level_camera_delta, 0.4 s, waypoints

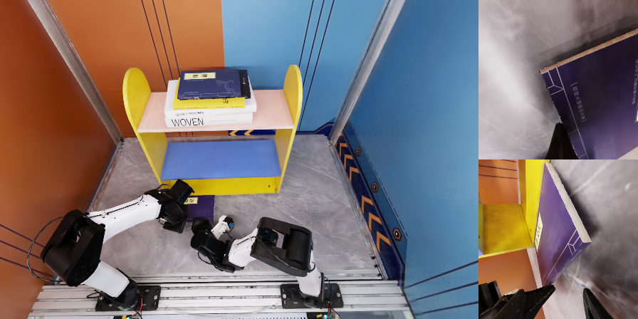R -161 829 361, -49 44 75, 25 90 -36, 59. L -227 839 377, 5 99 17, 25 -17 95, 0. Camera 873, 0 77 64, 100 0 0

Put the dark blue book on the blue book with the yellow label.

R497498503500500501500 L504474526511499497501
